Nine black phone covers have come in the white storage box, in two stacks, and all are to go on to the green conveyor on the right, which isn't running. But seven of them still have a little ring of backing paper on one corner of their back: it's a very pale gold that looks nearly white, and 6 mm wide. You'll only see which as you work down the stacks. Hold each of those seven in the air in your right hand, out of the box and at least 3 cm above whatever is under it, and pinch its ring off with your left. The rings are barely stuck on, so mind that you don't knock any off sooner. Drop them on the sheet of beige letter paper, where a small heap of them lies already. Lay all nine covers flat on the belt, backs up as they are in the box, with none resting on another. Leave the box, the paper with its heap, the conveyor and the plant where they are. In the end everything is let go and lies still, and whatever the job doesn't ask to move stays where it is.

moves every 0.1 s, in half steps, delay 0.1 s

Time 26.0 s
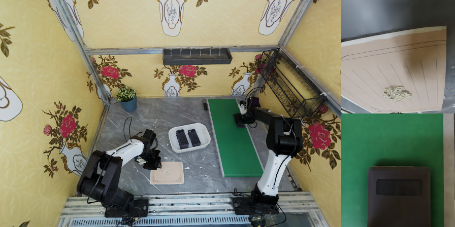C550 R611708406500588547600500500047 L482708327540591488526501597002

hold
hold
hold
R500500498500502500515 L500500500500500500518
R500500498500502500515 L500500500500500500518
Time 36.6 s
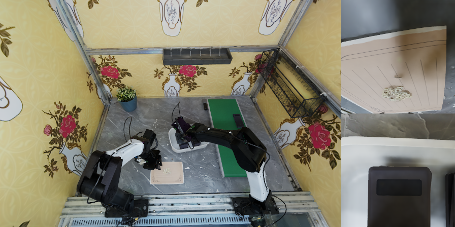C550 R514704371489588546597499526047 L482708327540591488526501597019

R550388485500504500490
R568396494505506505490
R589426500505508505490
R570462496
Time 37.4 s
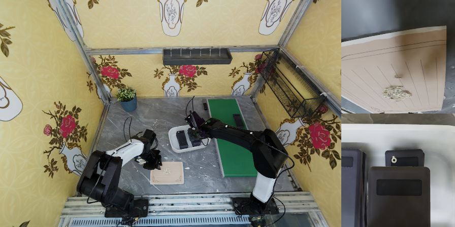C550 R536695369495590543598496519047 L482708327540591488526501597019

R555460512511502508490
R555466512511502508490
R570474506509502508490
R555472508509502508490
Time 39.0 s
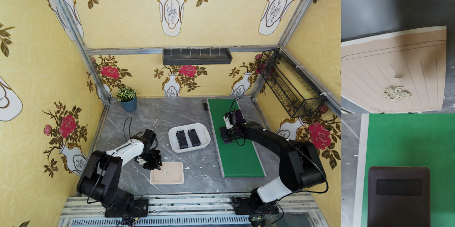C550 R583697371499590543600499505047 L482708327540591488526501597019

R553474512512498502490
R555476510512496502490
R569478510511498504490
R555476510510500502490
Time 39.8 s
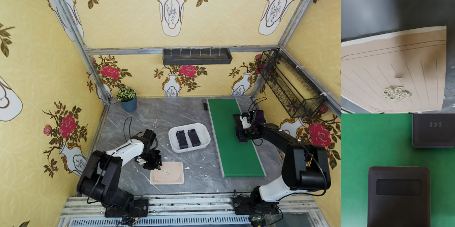C550 R606698372501589545600499498047 L482708327540591488526501597019

R526508511506494501490
R508520512506492503490
R500524512508494503490
R500522510508496503490
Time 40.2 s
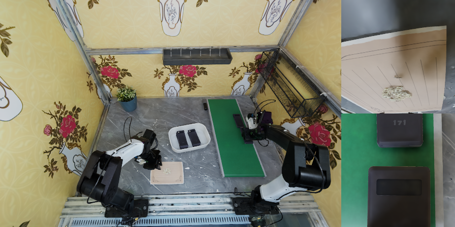C550 R611702371501589545600500499047 L482708327540591488526501597019

R501514514508496501490
R501508516508496501490
R501506516508498501490
R502506513508498501490
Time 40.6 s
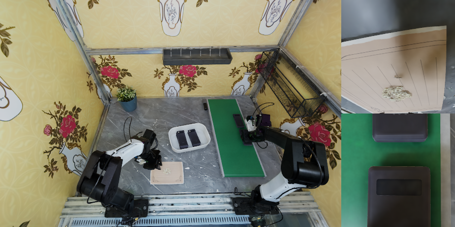C550 R611706372501589545600500499047 L482708327540591488526501597019

R502506511506498501490
R500506510506498501490
R498500510506498501490
R497496508506498501490
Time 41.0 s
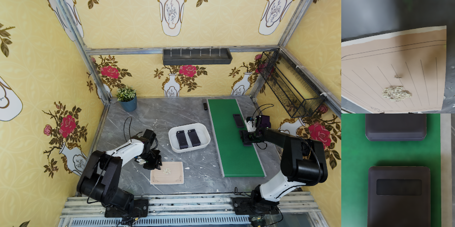C550 R612708372501589546600500499047 L482708327540591488526501597019

R497494508506498501490
R497494508506498501490
R497494508
R497494508
R497494508
R497494508
R497494508
R497494508
R497494508
R497494508
R497494508
R497494508506498501515
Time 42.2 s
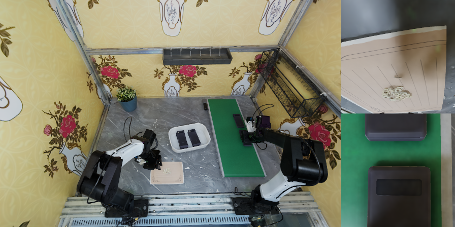C550 R612708372501589546600500499047 L482708327540591488526501597019

R497494508506498501515
R497494508506498501514
R497494506
R497494506
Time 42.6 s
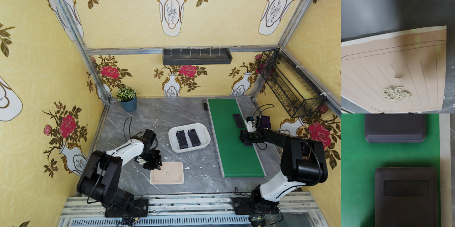C550 R612708373501588547600499499061 L482708327540591488526501597019

R497494504
R497496504
R498496502
R498476502
R498456502
R484418499
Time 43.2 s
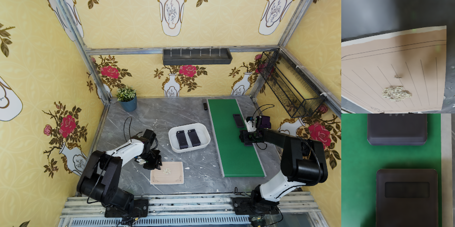C550 R612707373500588547600500500061 L482708327540591488526501597019

R470384499502498500500
R446396496502498500500
R423434486498496500500
R412476472492500501500
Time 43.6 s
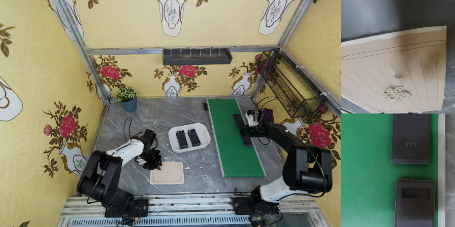C550 R604692375497586552600500505061 L482708327540591488526501597019

R444494472490504498500
R450492475494508497500
R447490478496508497500
R433488478497506495500
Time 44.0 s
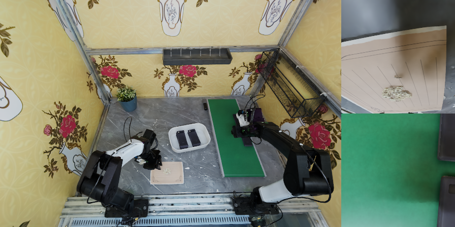C550 R592692372495587548600501508061 L482708327540591488526501597019

R449490481498506498500
R452488483499508496500
R448484485501510496500
R432484484501508496500
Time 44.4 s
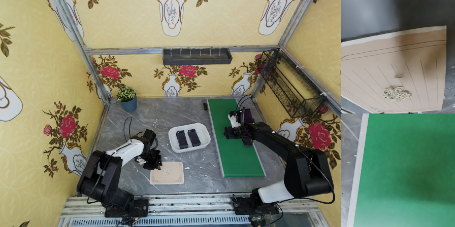C550 R581692370493588547599501512061 L482708327540591488526501597019

R449482489503508496500
R454478494503510496500
R450476497505510497500
R431474498505508495500
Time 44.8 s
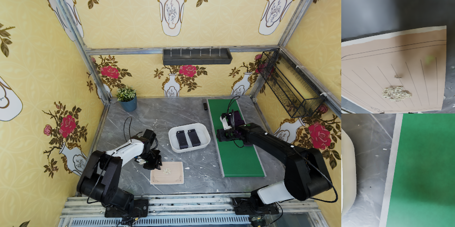C550 R570691367492588546599502514061 L482708327540591488526501597019

R445482498503506496500
R451488499501508494500
R450490497501510494500
R434486496501508494500
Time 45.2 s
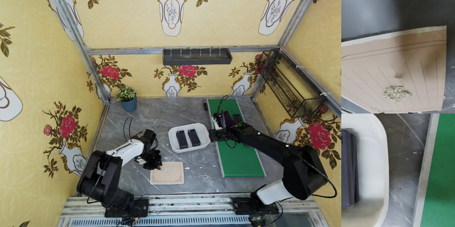C550 R558690365491588546599502517061 L482708327540591488526501597019

R446486496503506496500
R452486497503508494500
R448488497503508494500
R431486498503508494500
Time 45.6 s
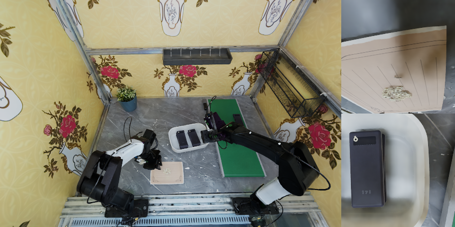C550 R547689364489588546598502519061 L482708327540591488526501597019

R445488498503506494500
R451488499503508494500
R450488497503508492500
R438488497503506492500
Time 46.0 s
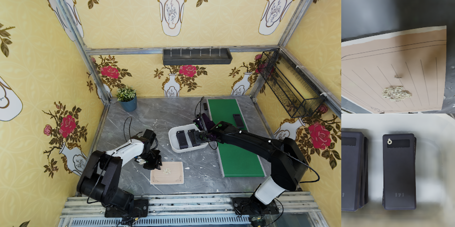C550 R535688363488588546598502522061 L482708327540591488526501597019

R446490494503506494500
R460490497503508494500
R471492501503510492500
R471490501505508493500
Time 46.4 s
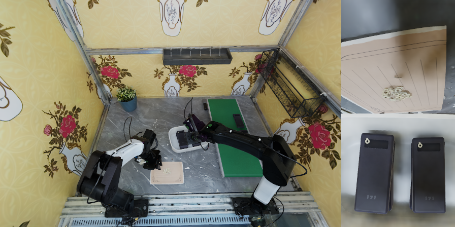C550 R525687361487588545597503524061 L482708327540591488526501597019

R474492499505506493500
R484492501503506492500
R487492504503508492500
R489492506505508493500
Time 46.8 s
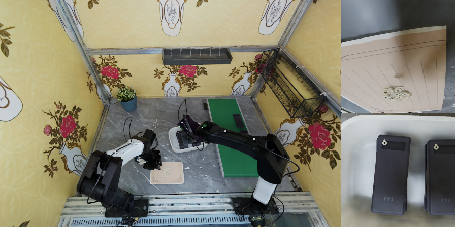C550 R520687360486588545597502525061 L482708327540591488526501597019

R489494502505506493500
R489494502505506493500
R489494504505506495500
R495492505505508495500
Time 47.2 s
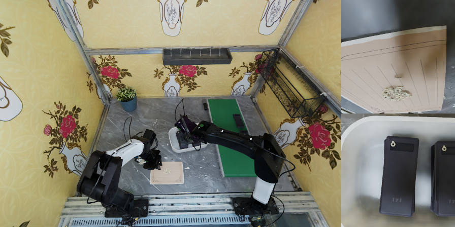C550 R517687360486588545597502525061 L482708327540591488526501597019

R501494506505508495500
R505494505505508493500
R505494507505506493500
R505494507505506493500
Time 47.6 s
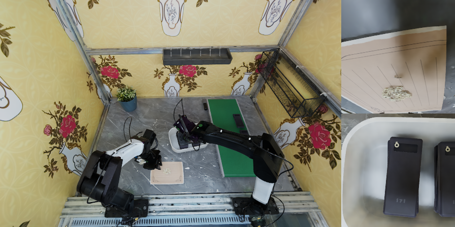C550 R516687360486588545597502525061 L482708327540591488526501597019

R505494507505506493500
R505496505505506495500
R506498503503504496500
R504500501
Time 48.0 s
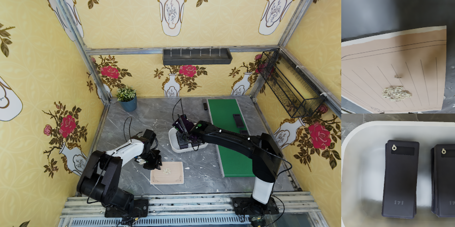C550 R517686360489588547597500523061 L482708327540591488526501597019

hold
hold
hold
hold
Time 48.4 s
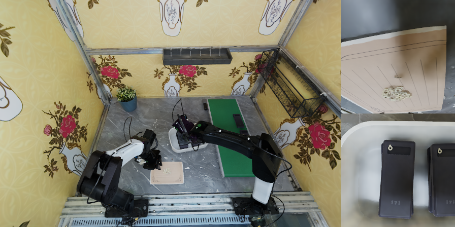C550 R517686361490588547598499522061 L482708327540591488526501597019

R495524517500504500509
R492548535500508500509
R489566549500510502505
R490554545502510502500
R493540541503508505500
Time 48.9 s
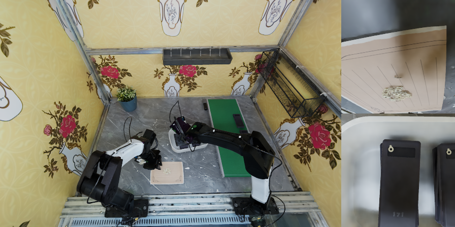C550 R516695363494589545598497520069 L482708327540591488526501597019

R491526537505504507500
R490526533505504507500
R495528530505502507500
R495526526
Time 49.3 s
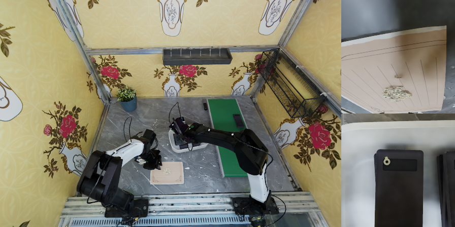C550 R515700367494589546598497518069 L482708327540591488526501597019

R498522520
R501524516
R504528511
R506532509
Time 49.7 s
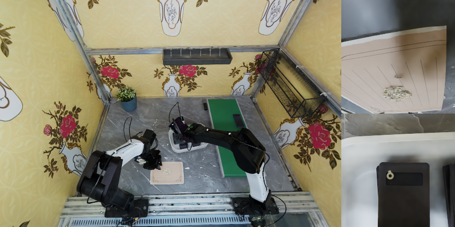C550 R513703370492587548599500517069 L482708327540591488526501597019

R508532510
R509528508
R509522504
R510518500
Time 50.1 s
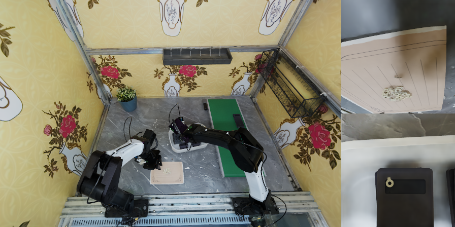C550 R513705372492587549599500516069 L482708327540591488526501597019

R510516500
R511516498
R511516498
R509514497
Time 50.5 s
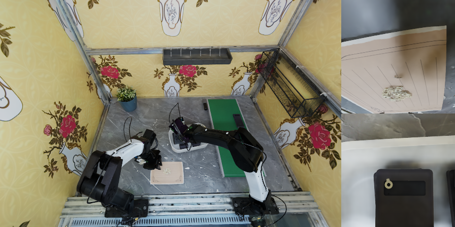C550 R514706371493587548599499516069 L482708327540591488526501597019

R502506500
hold
hold
hold
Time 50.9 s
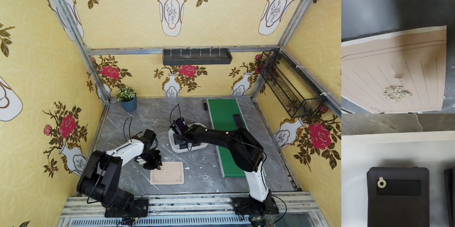C550 R514707372492588548599499517069 L482708327540591488526501597019

hold
hold
hold
R500500500500502498460
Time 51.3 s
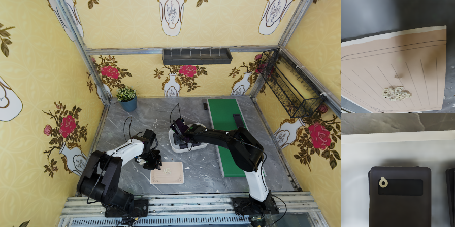C550 R514707371492588548598500517069 L482708327540591488526501597019

R500500500500502498460
R500500500500502500460
R500498500500502500460
R500498500500502500460
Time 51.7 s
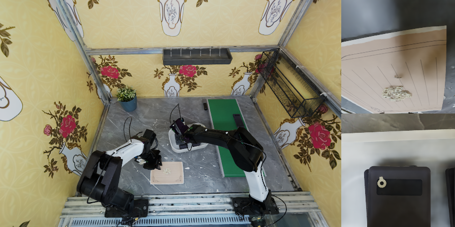C550 R514707371492588547598499517047 L482708327540591488526501597019

R500498500500502500460
hold
hold
R502486500
R502474500
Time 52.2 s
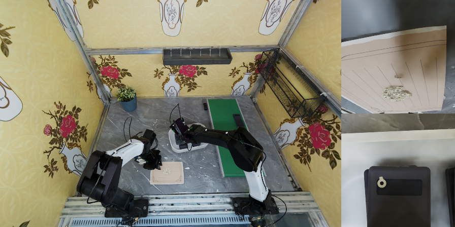C550 R514707371493588547599499517047 L482708327540591488526501597019

R501444496
R499418492
R501408492
R506396467504504503490 L520472524498500487500
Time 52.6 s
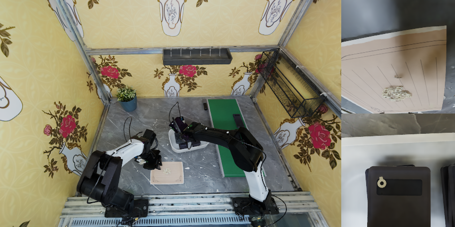C550 R514702371495589545599498516047 L482708327540591488526501597019

R508388443506508503490 L539442546494500475500
R508406420506512503490 L550424562492500468500
R508428412507514505490 L550424560488500465500
R513456415506518503490 L544436540486502467500
